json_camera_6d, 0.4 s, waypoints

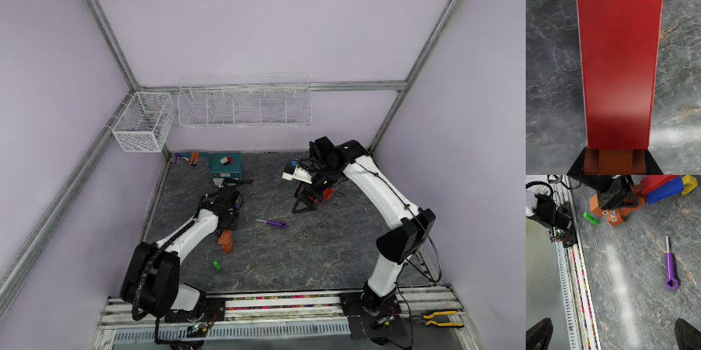R 113 90 712, -63 65 43, 22 -39 89, 95. L -138 194 868, 1 33 94, 100 6 -4, 36. Camera 873, 0 -63 -78
{"right": {"position": [0.113, 0.090, 0.712], "rotation": [-0.749, -0.654, -0.106, 0.216, -0.392, 0.894], "gripper": 0.095}, "left": {"position": [-0.138, 0.194, 0.868], "rotation": [0.072, -0.940, 0.332, 0.997, 0.064, -0.036], "gripper": 0.036}}

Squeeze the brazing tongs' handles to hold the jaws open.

{"right": {"position": [0.113, 0.091, 0.711], "rotation": [-0.754, -0.649, -0.107, 0.215, -0.398, 0.892], "gripper": 0.096}, "left": {"position": [-0.133, 0.170, 0.830], "rotation": [0.186, -0.952, 0.244, 0.983, 0.177, -0.056], "gripper": 0.020}}
